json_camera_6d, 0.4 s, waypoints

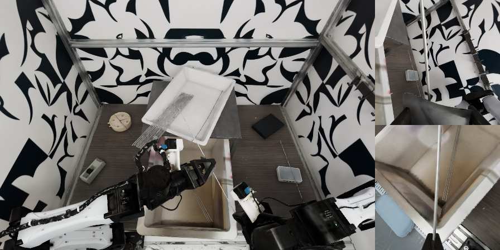R 146 269 578, -50 17 85, 75 -40 52, 2. L 55 117 582, 80 -35 49, 40 -30 -87, 61. Camera 903, 1 -61 -79
{"right": {"position": [0.146, 0.269, 0.578], "rotation": [-0.429, -0.900, -0.074, 0.754, -0.402, 0.519], "gripper": 0.002}, "left": {"position": [0.055, 0.117, 0.582], "rotation": [-0.449, -0.888, 0.101, 0.401, -0.301, -0.865], "gripper": 0.061}}

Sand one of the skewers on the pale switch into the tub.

{"right": {"position": [0.146, 0.268, 0.578], "rotation": [-0.428, -0.901, -0.075, 0.754, -0.402, 0.519], "gripper": 0.000}, "left": {"position": [0.066, 0.136, 0.591], "rotation": [-0.440, -0.890, 0.121, 0.408, -0.318, -0.856], "gripper": 0.056}}
